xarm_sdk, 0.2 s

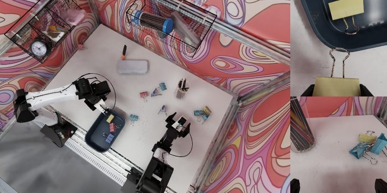R 408 -309 72, 93 -12 -34, -13 -99 1, 94. L 227 145 111, -1 -1 -100, -97 23 1, 50. Camera 156 -215 1037, 26 16 -95, 53 -85 0
right.set_servo_cartesian([408.4, -309.0, 72.2, 179.1, -70.0, -6.5])
right.set_gripper_position(850)
left.set_servo_cartesian([226.5, 145.5, 110.9, 179.5, -0.7, -103.1])
left.set_gripper_position(455)

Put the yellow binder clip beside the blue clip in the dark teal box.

right.set_servo_cartesian([408.4, -309.0, 72.3, 179.1, -70.1, -6.6])
left.set_servo_cartesian([191.6, 125.6, 125.1, 179.5, -0.7, -97.6])
left.set_gripper_position(79)
